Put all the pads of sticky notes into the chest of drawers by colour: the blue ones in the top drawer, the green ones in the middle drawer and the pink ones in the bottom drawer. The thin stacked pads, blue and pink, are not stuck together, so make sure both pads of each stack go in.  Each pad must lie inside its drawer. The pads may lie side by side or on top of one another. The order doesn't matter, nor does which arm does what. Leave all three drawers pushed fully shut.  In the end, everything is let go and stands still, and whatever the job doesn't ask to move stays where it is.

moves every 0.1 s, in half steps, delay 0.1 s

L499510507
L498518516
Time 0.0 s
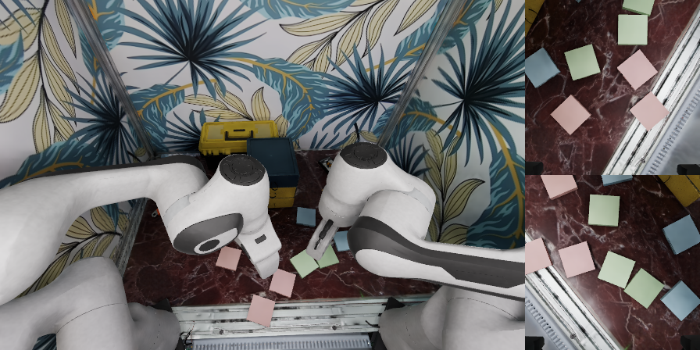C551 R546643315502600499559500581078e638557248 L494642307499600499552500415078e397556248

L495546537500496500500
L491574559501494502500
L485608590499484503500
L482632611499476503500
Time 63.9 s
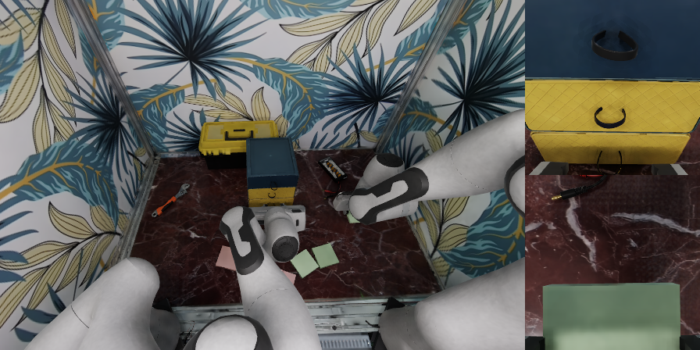C551 R592694361501600500600499507073e606553291 L514688364495560580600500506048e496599239

R499504503
R499504503
R499504503 L499506512
R499502503 L499512522
R498502505 L497520543
R498500505 L497528558500500500500
L499524562
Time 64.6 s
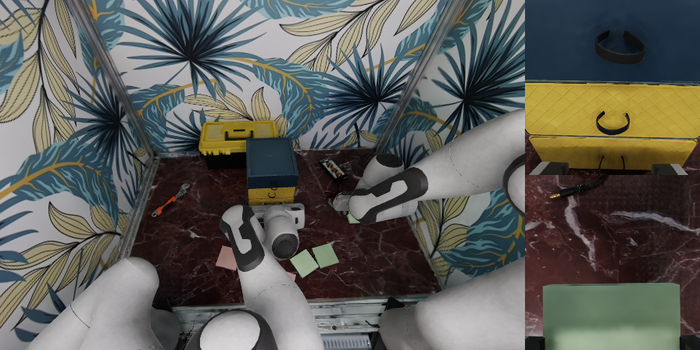C551 R592694361501600500600499506073e606554292 L513689367494560579600500508048e497600241

L503516560
L504510549501506502500
L506504539501508502500
L509502525501508502500
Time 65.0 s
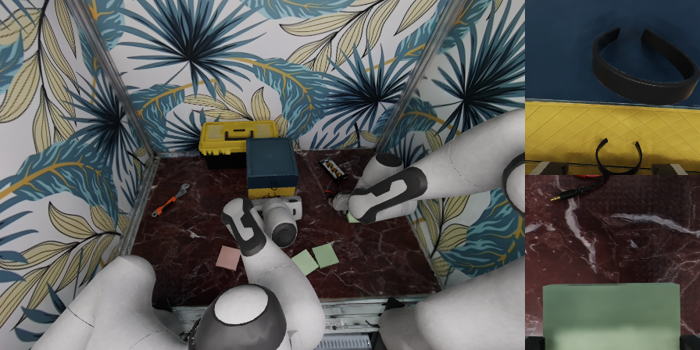C551 R592694361501600500600499506073e606554292 L512691375492560579599499511048e500602249

L510502513499510503500
L509502505499510503495
L507502501499510503495
L505502502499510503493
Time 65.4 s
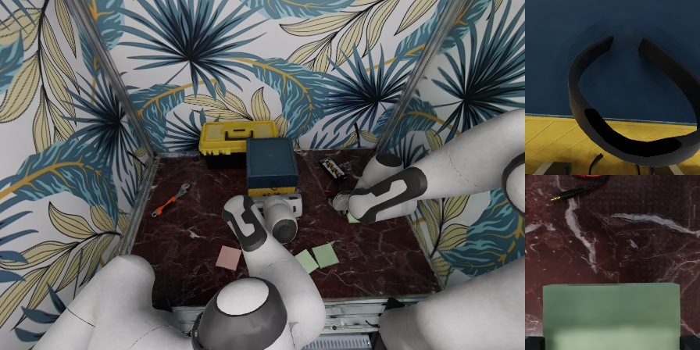C551 R592694361501600500600499506073e606554292 L512691377492560579599499511042e501602251

L505502502499510503493
L503502503499508503493
L501500502498504501493
L502500499500502500493
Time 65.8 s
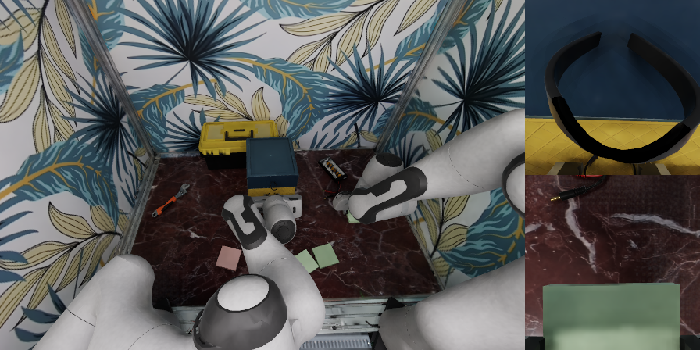C551 R592694361501600500600499506073e606554292 L513692378494560580600500508030e501603252

L503498497499500498494
L503498497499500498495
L503498497499500498495
L503498497499500498506
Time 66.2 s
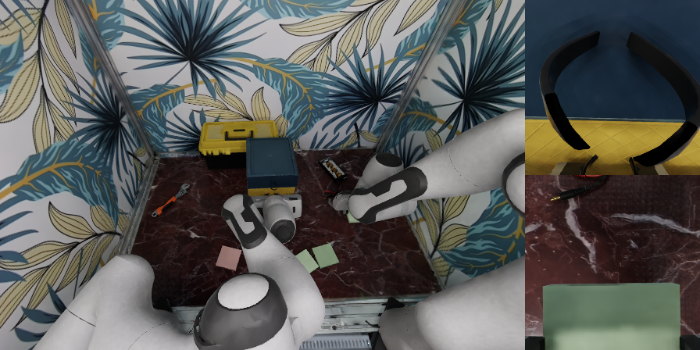C551 R592694361501600500600499506073e606554292 L513692378494560580600501507029e501603252

L503498497
L503498497
L503498497
L503498497
L503498497
L499498494
L497498488
L497498477
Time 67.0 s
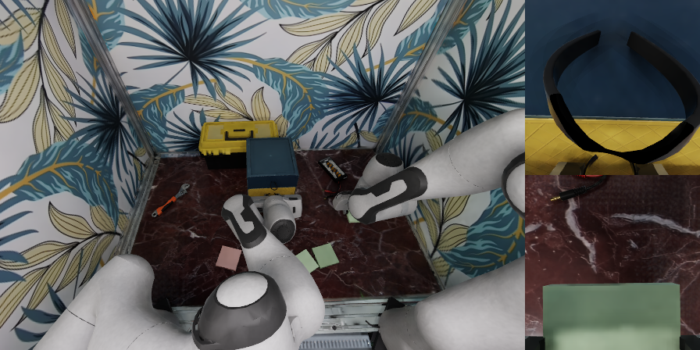C551 R592694361501600500600499506073e606554292 L513692378494560580600500507029e501602252

L496498467
L497498449
L497498434
L496498423
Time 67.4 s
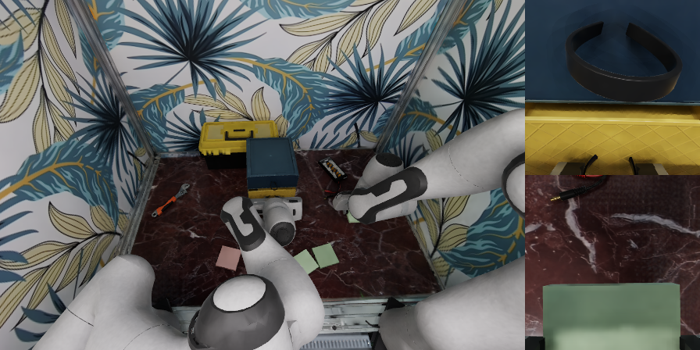C551 R592694361501600500600499506073e606554292 L513692374495561579600500506029e500600250

L498498418
L498498418
L497498420
L498498422503494501500
